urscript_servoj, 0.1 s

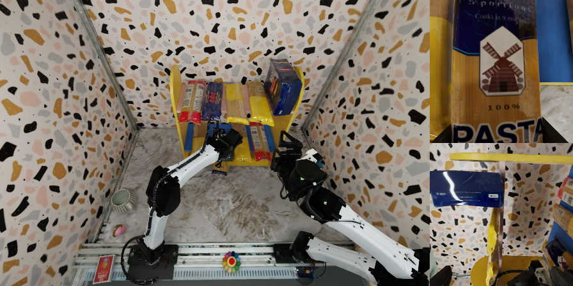R joints 47 51 57 -7 47 90, 277 -181 403, 100 1 0, 0 -2 -100, 94. L joints -43 116 108 -56 -25 -37, 402 24 169, 57 5 -82, 0 -100 -5, 70. Camera -126 59 880, 65 -2 -76, -1 -100 1
servoj([0.8280, 0.8819, 0.9929, -0.1197, 0.8240, 1.5631]) # right
rq_move(2) # right
servoj([-0.7562, 2.0310, 1.8832, -0.9835, -0.4394, -0.6442]) # left
rq_move(68) # left

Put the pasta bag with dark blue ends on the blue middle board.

rq_move(0) # right
servoj([-0.7003, 2.1669, 2.0698, -1.0062, -0.3655, -0.5840]) # left
rq_move(176) # left
